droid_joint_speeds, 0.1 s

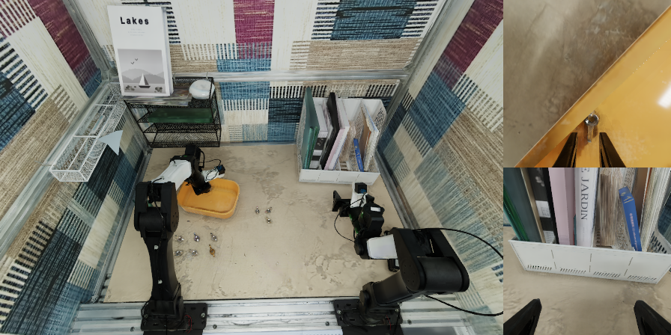R joints -3 87 15 61 -2 -2, 377 -316 110, 97 -2 -22, -1 -100 3, 89. L joints -3 124 95 -46 8 59, 471 251 29, 22 -16 -96, -88 -46 -12, 23. Camera -106 52 891, 62 0 -78, -2 -100 -1

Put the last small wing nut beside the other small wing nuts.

[0.00, 0.00, 0.00, 0.00, 0.00, 0.00, 0.00, 0.01, 0.00, 0.00, 0.00, 0.00, 0.01, 0.73]
